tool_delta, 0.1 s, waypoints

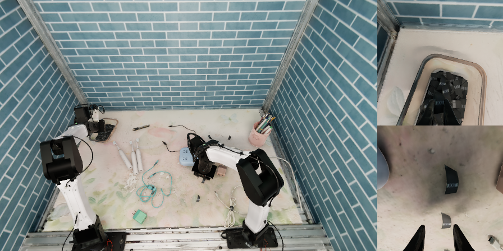R 67 854 395, -4 100 0, 93 4 -37, 36. L -495 806 683, -6 71 70, 100 1 8, 13. Camera 881, 0 76 65, 100 0 0

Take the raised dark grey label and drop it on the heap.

R501508509494501498501 L489501505498498501487
